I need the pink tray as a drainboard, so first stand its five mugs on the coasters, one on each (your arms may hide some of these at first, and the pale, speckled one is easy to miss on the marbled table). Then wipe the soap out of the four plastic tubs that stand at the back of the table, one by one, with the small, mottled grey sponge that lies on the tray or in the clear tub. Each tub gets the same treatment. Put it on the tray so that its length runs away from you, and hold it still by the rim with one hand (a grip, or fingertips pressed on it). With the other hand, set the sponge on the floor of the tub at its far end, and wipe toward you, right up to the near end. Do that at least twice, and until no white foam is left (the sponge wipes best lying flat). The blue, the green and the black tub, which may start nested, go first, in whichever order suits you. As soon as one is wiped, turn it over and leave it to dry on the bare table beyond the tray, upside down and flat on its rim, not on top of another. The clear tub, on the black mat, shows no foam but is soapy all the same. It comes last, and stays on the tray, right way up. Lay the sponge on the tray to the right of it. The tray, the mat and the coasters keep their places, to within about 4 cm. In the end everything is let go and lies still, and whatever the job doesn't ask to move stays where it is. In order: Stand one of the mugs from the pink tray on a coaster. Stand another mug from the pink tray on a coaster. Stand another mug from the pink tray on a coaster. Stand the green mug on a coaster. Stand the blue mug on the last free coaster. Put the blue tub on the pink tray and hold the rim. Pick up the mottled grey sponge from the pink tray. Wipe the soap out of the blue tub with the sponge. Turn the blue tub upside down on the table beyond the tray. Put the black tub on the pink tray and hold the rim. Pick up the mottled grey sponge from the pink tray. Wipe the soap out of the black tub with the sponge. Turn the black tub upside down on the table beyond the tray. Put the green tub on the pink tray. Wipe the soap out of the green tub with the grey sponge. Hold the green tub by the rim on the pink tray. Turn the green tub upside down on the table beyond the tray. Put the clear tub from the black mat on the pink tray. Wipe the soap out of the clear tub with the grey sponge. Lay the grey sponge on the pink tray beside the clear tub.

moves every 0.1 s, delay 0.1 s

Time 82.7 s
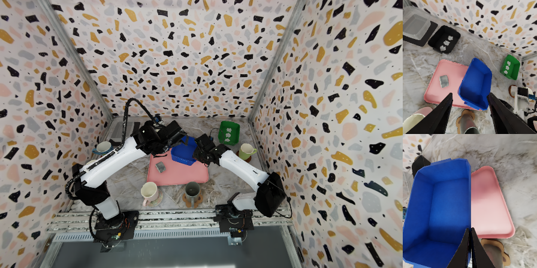C550 R505686363465583543583549474004 L472644361498569572592473529056

R469443533500512553496 L544481503519504504493
R469440534501512553496 L537480505518503501500
R470439534502512553496 L518476503514502498500
R471437535502512552496 L506474501510501497500
R474438533504510546496 L499475500507500496500
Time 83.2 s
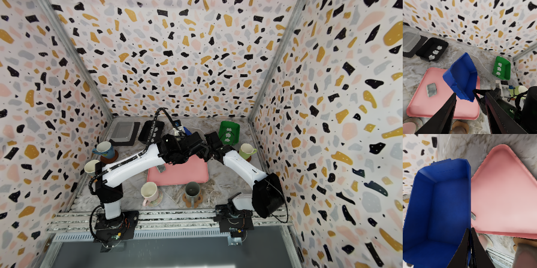C550 R501684369439568541546572449004 L489644361498556583595476519047

R477438530506508540496 L497478499505501497500
R481439524511504531496 L498481498504501497500
R485441519514502524496 L498483497504501498500
R488444517515501518496 L498484497503501498500
R490447516515501515496 L497487498503501498500
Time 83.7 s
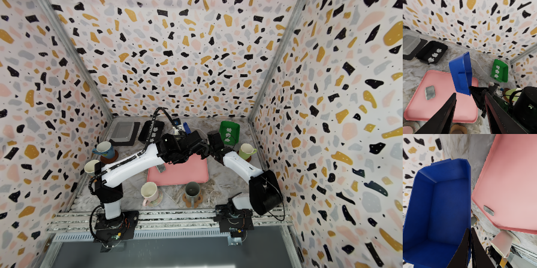C550 R496681374427554543520576438004 L489641362498553585595474518047

R491449515515500513496 L496490498
R492450515516500513496 L496493498
R492452514516500512496 L496496498
R493455514516500510496 L498500498
R494460511514500508496 L500504499
